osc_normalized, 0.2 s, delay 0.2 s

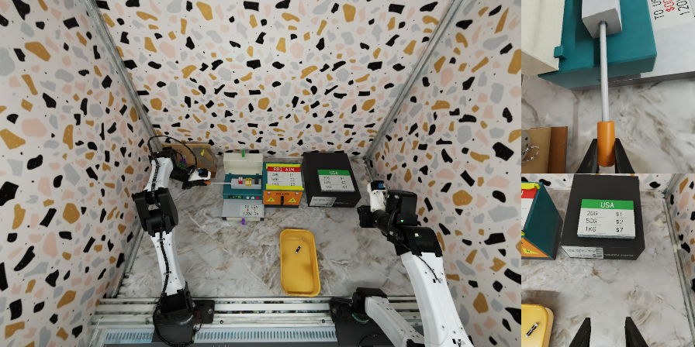R 269 -314 252, 71 0 -70, 0 -100 1, 30. L 490 295 108, 17 -68 -71, -96 5 -27, 14. Camera -100 59 905, 63 -2 -78, -1 -100 2

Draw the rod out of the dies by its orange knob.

[0.000, 0.000, 0.000, 0.000, 0.000, 0.000, 0.36, -0.001, -0.015, 0.001, 0.000, 0.000, 0.000, 0.79]
